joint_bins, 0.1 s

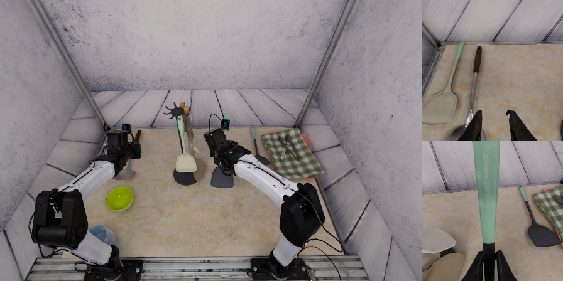R joints 37 95 81 -30 34 27, 418 -115 237, 83 -11 -55, -12 -99 2, 11. L joints -4 91 61 -8 -6 -2, 464 296 174, 81 5 -58, 4 -100 -3, 29. Camera -148 -54 891, 67 0 -74, -1 -100 0

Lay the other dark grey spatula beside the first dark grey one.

122 133 132 124 122 125 17 124 120 123 131 123 127 79
